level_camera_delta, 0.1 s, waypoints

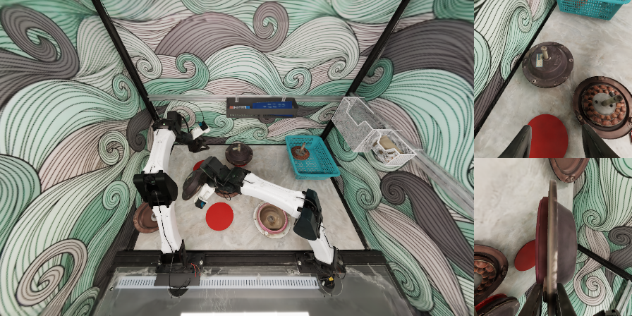R -157 580 347, -63 68 37, -69 -71 12, 11. L -165 528 544, 66 66 34, 39 8 -92, 53. Camera 795, 0 76 65, 100 0 0

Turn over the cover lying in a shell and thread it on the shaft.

R497501501501500501489 L521529499512523520501
